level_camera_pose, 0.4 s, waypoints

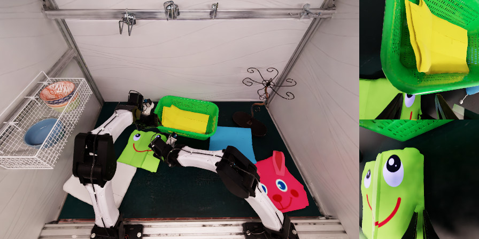R -93 765 413, -29 78 55, 85 48 -23, 9. L -126 669 530, 45 80 38, 89 -42 -17, 46. Camera 793, 0 77 64, 100 0 0
R477691353471578555585548477009 L468667382545580538589458483046

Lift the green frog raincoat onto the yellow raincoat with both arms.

R505686345473580554586545476000 L471674364548577542588457480052
